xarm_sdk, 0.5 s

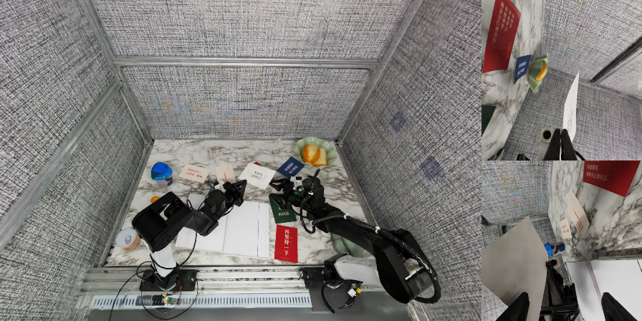R 302 -96 151, 59 73 -35, -32 -19 -93, 67. L 339 18 149, 78 -63 -4, 23 22 95, 1. Camera -141 52 868, 64 -2 -77, -2 -100 2
right.set_servo_cartesian([302.2, -95.5, 151.5, -110.6, 6.9, -41.2])
right.set_gripper_position(613)
left.set_servo_cartesian([338.9, 17.6, 149.0, 92.6, 18.8, 51.8])
left.set_gripper_position(13)

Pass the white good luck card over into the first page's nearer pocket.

right.set_servo_cartesian([304.0, -93.7, 161.5, -108.5, 6.1, -40.6])
right.set_gripper_position(610)
left.set_servo_cartesian([338.1, 16.3, 137.8, 95.5, 17.7, 52.2])
left.set_gripper_position(0)
